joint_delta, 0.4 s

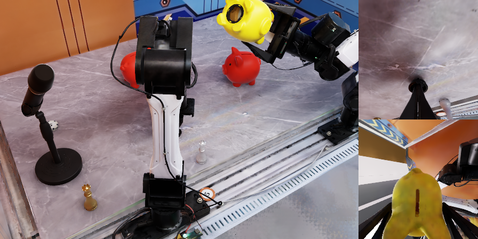R joints 45 66 12 83 -19 120, 176 -50 308, 34 81 48, -11 54 -83, 94. L joints -35 97 58 -54 2 0, 222 150 23, -3 2 -100, -57 -82 0, 1. Camera -416 520 712, 64 -39 -66, -52 -86 0

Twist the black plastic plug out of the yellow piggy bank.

R500500500500500500459 L499510486533500498499
